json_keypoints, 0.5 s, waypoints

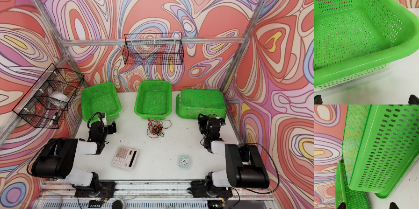R 378 -309 116, 93 4 -37, -35 -24 -91, 46. L 376 313 83, 90 12 -42, 10 -99 -8, 91. Camera -122 -52 853, 65 3 -76, 0 -100 -3
{"right": {"points": [266.5, -313.7, 160.3, 389.4, -301.0, 146.2, 366.7, -316.5, 86.6]}, "left": {"points": [267.8, 298.0, 133.7, 381.2, 258.0, 78.7, 370.0, 367.7, 87.2]}}

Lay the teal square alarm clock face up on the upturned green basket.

{"right": {"points": [209.9, -296.5, 184.6, 304.9, -217.1, 150.9, 292.5, -281.5, 87.5]}, "left": {"points": [267.9, 298.0, 133.7, 381.2, 258.0, 78.8, 370.0, 367.7, 87.3]}}
